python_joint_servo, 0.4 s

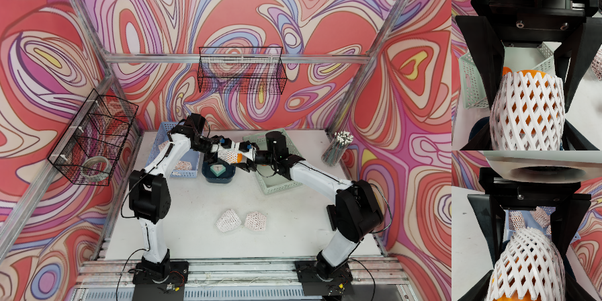R joints 27 100 71 2 -40 -38, 380 21 223, 31 89 -33, 93 -20 32, 65. L joints -18 112 104 -58 50 81, 390 52 217, 3 -81 -59, -94 17 -29, 68. Camera -130 63 885, 63 0 -77, -1 -100 0
right.servo_j([0.478, 1.739, 1.241, 0.028, -0.697, -0.657])
right.gripper.move(0.065)
left.servo_j([-0.318, 1.961, 1.814, -1.004, 0.867, 1.413])
left.gripper.move(0.068)

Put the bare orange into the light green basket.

right.servo_j([0.451, 1.685, 1.203, 0.004, -0.714, -0.672])
right.gripper.move(0.060)
left.servo_j([-0.298, 1.969, 1.818, -1.022, 0.872, 1.437])
left.gripper.move(0.058)
